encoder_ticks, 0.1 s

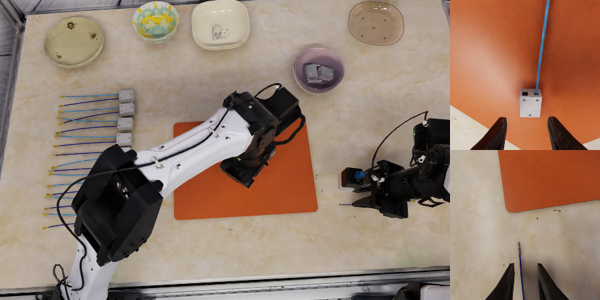R joints -5 87 41 -47 -32 -91, 225 -233 38, 4 53 -85, 100 -8 -1, 27. L joints -47 125 99 -66 1 -102, 280 -4 47, 0 0 -100, 81 -58 0, 42. Camera 6 12 853, 37 4 -93, 1 -100 -4
1991,3037,2520,1512,1681,1017,27,1513,3471,3179,1299,2055,885,42

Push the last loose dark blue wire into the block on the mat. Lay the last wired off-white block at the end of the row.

1977,3033,2517,1488,1658,978,26,1512,3471,3174,1300,2057,886,43
